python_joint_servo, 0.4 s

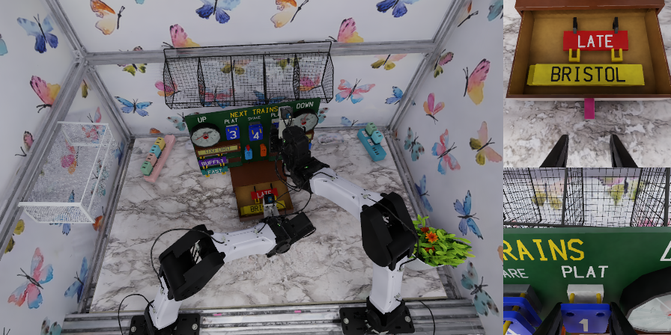R joints 31 113 86 15 21 5, 541 -59 263, 97 15 -21, 15 -99 -2, 43. L joints -62 116 78 -35 -37 -64, 291 -17 61, 63 9 -77, 14 -99 0, 37. Camera -89 36 945, 57 0 -82, -3 -100 -2
right.servo_j([0.533, 1.972, 1.500, 0.255, 0.368, 0.085])
right.gripper.move(0.043)
left.servo_j([-1.076, 2.030, 1.358, -0.617, -0.641, -1.125])
left.gripper.move(0.037)

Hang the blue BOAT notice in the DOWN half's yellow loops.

right.servo_j([0.527, 2.004, 1.542, 0.244, 0.361, 0.079])
right.gripper.move(0.032)
left.servo_j([-1.075, 2.026, 1.357, -0.616, -0.640, -1.121])
left.gripper.move(0.036)
